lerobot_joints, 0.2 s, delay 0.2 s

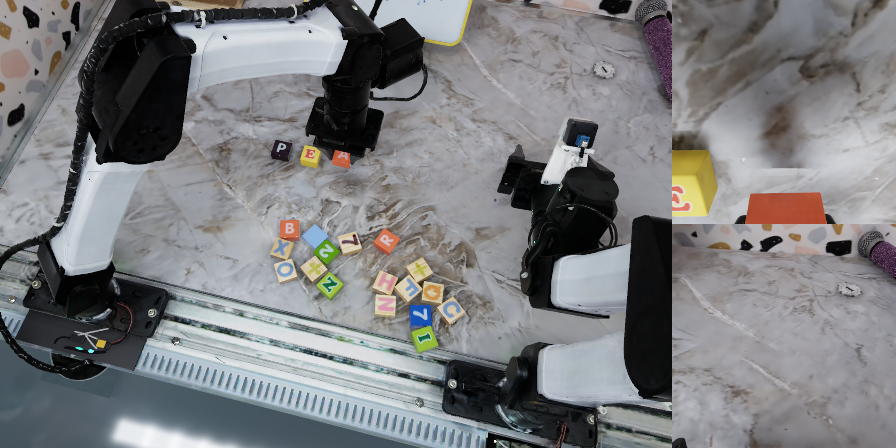R joints 3 86 9 58 5 -3, 346 -300 82, 95 -3 -32, -1 -100 8, 94. L joints -45 127 104 -67 0 -43, 304 8 44, -1 1 -100, -2 -100 -1, 28. Camera -103 -76 697, 40 9 -91, 23 -97 0
{"right_j1.pos": 3.0, "right_j2.pos": 86.3, "right_j3.pos": 9.5, "right_j4.pos": 58.3, "right_j5.pos": 4.6, "right_j6.pos": -2.9, "right_grip.pos": 100, "left_j1.pos": -45.0, "left_j2.pos": 127.3, "left_j3.pos": 103.9, "left_j4.pos": -67.4, "left_j5.pos": -0.3, "left_j6.pos": -43.5, "left_grip.pos": 30}

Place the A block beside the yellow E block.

{"right_j1.pos": 3.0, "right_j2.pos": 86.3, "right_j3.pos": 9.5, "right_j4.pos": 58.3, "right_j5.pos": 4.6, "right_j6.pos": -2.9, "right_grip.pos": 100, "left_j1.pos": -44.5, "left_j2.pos": 129.0, "left_j3.pos": 102.0, "left_j4.pos": -63.9, "left_j5.pos": -0.3, "left_j6.pos": -43.8, "left_grip.pos": 19}
